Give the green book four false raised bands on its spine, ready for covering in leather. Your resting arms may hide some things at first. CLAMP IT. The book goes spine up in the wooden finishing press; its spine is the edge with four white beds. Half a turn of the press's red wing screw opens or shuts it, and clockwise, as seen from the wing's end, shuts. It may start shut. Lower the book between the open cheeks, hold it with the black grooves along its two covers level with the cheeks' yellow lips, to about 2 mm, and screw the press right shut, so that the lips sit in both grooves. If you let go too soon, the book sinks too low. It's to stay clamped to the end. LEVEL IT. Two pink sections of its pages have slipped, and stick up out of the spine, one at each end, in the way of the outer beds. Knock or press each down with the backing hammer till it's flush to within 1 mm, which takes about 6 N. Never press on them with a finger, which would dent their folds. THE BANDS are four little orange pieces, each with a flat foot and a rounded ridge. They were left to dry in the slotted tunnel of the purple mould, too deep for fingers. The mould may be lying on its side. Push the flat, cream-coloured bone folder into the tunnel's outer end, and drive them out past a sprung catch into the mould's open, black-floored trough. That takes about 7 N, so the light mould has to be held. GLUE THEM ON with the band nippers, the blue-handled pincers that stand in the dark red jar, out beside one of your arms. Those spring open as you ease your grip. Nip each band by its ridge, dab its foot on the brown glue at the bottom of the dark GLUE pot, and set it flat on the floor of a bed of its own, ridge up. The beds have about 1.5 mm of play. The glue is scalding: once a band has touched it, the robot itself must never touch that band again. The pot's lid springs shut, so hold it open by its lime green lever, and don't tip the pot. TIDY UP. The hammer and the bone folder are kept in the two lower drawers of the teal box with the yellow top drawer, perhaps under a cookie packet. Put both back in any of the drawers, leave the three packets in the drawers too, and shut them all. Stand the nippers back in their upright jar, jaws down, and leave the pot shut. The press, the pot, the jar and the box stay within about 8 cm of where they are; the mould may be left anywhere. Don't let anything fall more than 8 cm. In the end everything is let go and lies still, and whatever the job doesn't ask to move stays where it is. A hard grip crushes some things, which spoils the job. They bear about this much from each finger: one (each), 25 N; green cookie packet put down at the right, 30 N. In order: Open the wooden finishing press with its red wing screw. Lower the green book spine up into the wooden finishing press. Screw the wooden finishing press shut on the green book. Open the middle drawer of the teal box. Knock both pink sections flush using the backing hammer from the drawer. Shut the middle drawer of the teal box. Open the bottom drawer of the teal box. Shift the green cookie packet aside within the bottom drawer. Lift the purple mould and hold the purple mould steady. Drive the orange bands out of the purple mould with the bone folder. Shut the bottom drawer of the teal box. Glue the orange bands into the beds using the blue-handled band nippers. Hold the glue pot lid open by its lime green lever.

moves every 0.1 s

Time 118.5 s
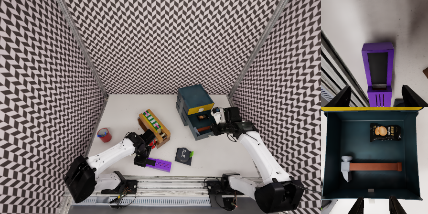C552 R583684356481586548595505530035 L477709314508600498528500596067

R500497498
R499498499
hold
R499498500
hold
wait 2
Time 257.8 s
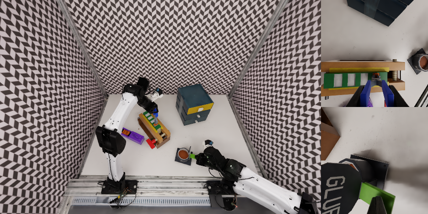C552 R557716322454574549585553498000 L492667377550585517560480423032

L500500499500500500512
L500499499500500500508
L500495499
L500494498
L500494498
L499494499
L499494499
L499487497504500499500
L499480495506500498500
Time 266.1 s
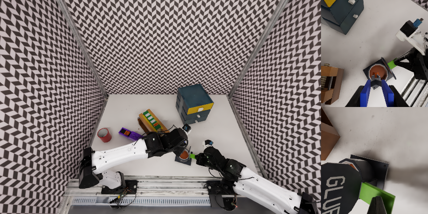C552 R557716322454574549585553498000 L530673324554573542566495425031

L517530502499495502490
L508514506501495500490
L504506506502496498490
L502502504502496498490
L501502503502497498490
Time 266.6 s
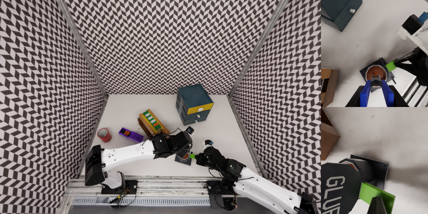C552 R557716322454574549585553498000 L533678325552574543567495426031

L500503503501497499490
L500503502501497499490
L500503501
L500502501
hold
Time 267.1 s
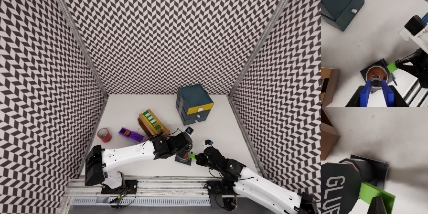C552 R557716322454574549585553498000 L533678325551573545569495428031

hold
hold
hold
hold
L502506499
L504511498499500502490
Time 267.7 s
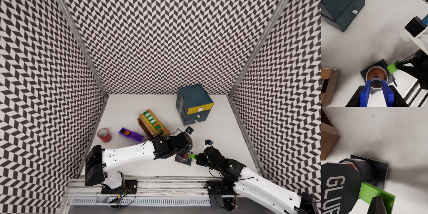C552 R557716322454574549585553498000 L533679325551573545569495428031

L506519498499500504490
L507525499498500505490
L505519500499500504490
L504517501499500504490
L504514501499500503490
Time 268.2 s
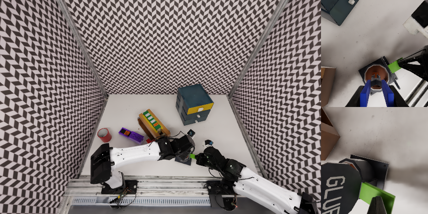C552 R557716322454574549585553498000 L535686325547577544570498428031

L504514501499500503490
L504514501499500503490
L503512500
L503511500499500503490
L501508500
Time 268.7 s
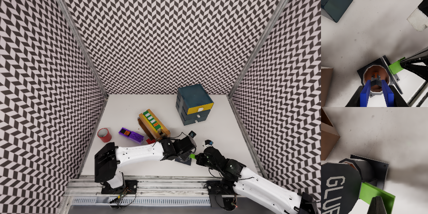C552 R557716322454574549585553498000 L536691326545579543570499428031

L501508500
L501507500500500502490
L502509500499500503490
L501509500
L500508500
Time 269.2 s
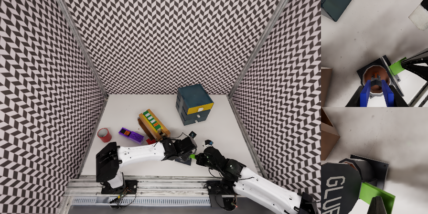C552 R557716322454574549585553498000 L537692326544579543570500428031

L500508499
L500508499
L500508499499501503490
L500508499
L500508499
L500508499
L499508499
L498508499
L498508499
L496499498499501501490
L494491497500500499490
L491479496501501496490
L487467495501501494490
L479459493501503494490
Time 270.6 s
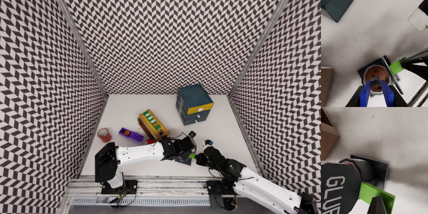C552 R557716322454574549585553498000 L536689325545578544570499428031

L474455492500504495490
L462460503497504502490
L453466514494504508490
L449460530493504509490
L448453534493506507490
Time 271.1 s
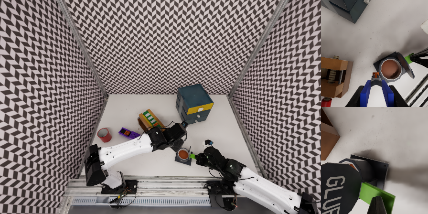C552 R557716322454574549585553498000 L523675334542581541571499430031

L450447531493511504490
L452448527492516502490
L456451526492520500490
L461454524492523498490
L464461531496523495490
